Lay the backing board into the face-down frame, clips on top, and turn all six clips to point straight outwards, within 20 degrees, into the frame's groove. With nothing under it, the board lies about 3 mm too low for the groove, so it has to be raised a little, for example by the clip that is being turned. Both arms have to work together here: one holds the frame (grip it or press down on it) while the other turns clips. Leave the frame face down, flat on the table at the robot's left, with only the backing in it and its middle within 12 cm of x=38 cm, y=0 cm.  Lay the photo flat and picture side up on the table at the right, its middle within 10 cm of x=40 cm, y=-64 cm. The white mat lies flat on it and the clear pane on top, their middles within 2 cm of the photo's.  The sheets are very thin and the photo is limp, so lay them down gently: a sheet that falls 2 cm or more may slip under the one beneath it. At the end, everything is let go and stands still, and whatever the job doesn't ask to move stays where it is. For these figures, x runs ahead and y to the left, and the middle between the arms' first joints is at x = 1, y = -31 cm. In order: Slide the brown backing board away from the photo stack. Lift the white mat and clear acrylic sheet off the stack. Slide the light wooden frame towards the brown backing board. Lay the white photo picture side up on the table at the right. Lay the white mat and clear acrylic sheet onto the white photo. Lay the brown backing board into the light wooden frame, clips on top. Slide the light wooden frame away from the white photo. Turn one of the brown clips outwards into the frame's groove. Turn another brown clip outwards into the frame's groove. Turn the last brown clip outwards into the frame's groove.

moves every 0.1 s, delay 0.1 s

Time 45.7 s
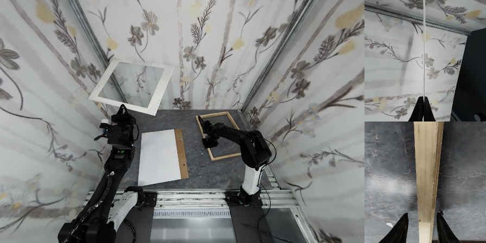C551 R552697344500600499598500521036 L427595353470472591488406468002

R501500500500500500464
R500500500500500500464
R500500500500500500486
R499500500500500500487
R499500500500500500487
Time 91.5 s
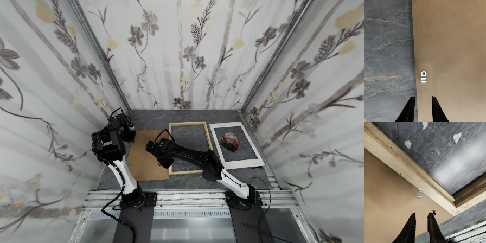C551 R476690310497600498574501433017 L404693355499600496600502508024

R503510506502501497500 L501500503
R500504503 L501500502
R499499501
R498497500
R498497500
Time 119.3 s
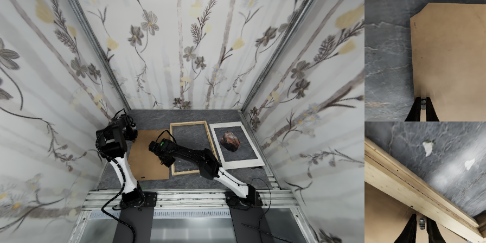C551 R479699314502600498573497432014 L405699361499600499600501509008

R497508495
R497509496
R497509496
R497510496500500500486
R497510496500500500486
R498510496500500499493
R498510496500500499493
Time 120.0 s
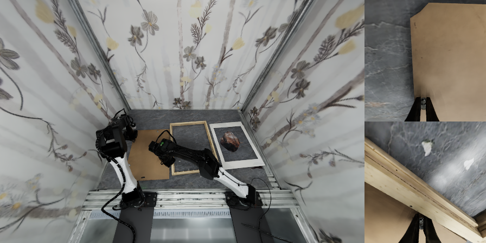C551 R479699314503600498573497432008 L405699361499600499600501509008

R497510496500500500493
R497510496
R499510496
R499509496
R499507496
R500500500
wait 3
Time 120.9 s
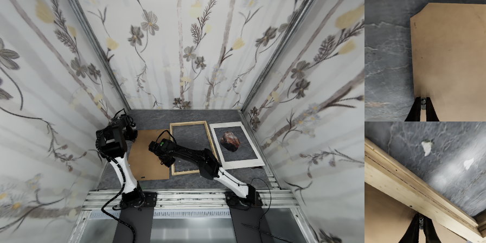C551 R479699314503600498573497432008 L405699361499600499600501509008

hold
hold
hold
hold
hold
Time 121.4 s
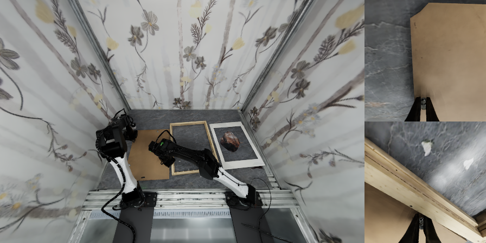C551 R479699314503600498573496432008 L405699361499600499600501509008

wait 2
R498499500 L500499500
R499497500 L500497500
R499496500 L500496500
R499495500 L499495500
R499493500 L499493500
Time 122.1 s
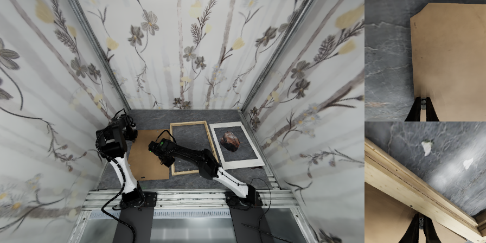C551 R479699314504600498573496432008 L405699361499600499600501509008

R499492499 L499492500
R499490500 L499490500
R498488500 L500488500
R498486500 L499486501
R498484500501500503493 L499484501
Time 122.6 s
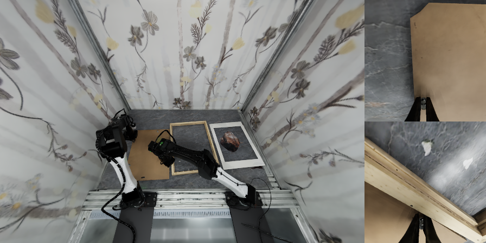C551 R479699314505600497573495432007 L405699361499600499600501509008

R498482500501500503493 L499482501
R498480500 L500480501
R499478500 L500479501
R499477500 L501478501
R500477500 L501478500
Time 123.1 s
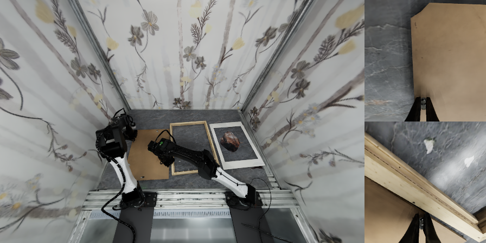C551 R478698314504600497573495432007 L405698361499600499600501509008

R500477500 L501478500
R501477500 L501478500
R501478501 L502478500
R502479501 L502479500
R502479501 L502479500
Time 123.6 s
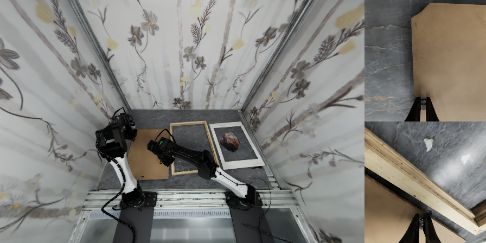C551 R478697314504600497573495432007 L405697361499600499600501509008

R502480501 L501479500
R502480501 L501479500
R502480501 L501480500
R502480501 L502480500
R503480501 L502481499
R504481500 L503484498
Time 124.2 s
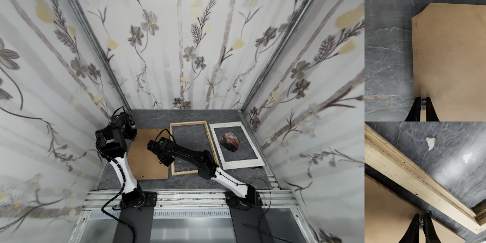C551 R477696314503600497573496432007 L404695362498600499600502509008

R504483500 L503487497
R504485500 L503492498
R504488500 L502497500
R502493501 L501502502
R500497501 L501503503
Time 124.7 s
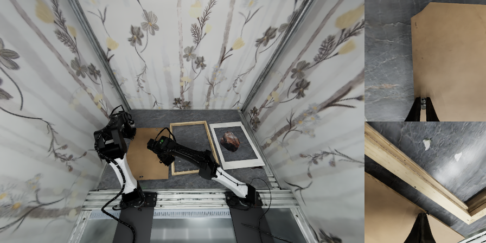C551 R478692314502600498573497432000 L405691360498600499600502509008

R500500500 L500500500500500500492
R500500500
hold
hold
R500502500
